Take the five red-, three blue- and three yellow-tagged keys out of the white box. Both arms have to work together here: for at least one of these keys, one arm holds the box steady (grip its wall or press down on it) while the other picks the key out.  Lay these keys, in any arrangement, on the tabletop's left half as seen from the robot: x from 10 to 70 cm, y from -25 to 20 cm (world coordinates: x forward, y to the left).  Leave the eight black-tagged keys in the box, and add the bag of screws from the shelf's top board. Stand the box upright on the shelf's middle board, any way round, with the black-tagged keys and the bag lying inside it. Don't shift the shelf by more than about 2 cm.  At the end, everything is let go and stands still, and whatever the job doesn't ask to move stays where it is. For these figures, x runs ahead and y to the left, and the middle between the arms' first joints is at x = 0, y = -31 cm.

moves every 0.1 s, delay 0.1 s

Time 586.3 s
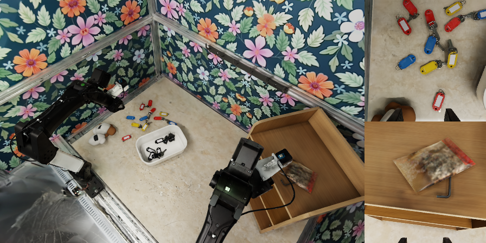C556 R568655307571564529536501407033 L430701409532588536575501434035

L503499503
L502500503
L502500502
L501501502
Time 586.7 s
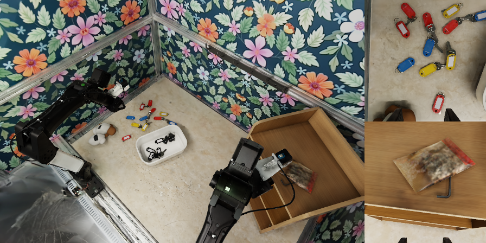C556 R568655307571564529536501407033 L431701410533587537573501432035

hold
hold
hold
hold
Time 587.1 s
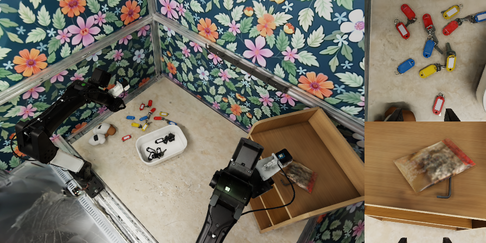C556 R568655307571564529536501407033 L431701410533587537573500432035

R511499496490492492500
R521499492480484484500
R529500488471477478506
R532496487467473474506
R532489490466469472507
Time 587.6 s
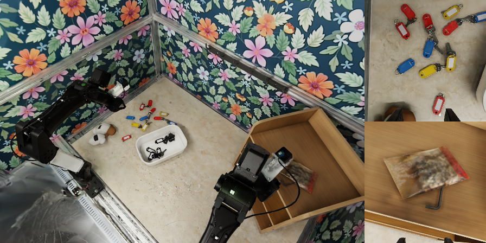C556 R574658305575561526547480414037 L431701410533587537573500432035

R531486493466467471500
R531487495465466471506
R531487496465466470500
R529489499465465470506
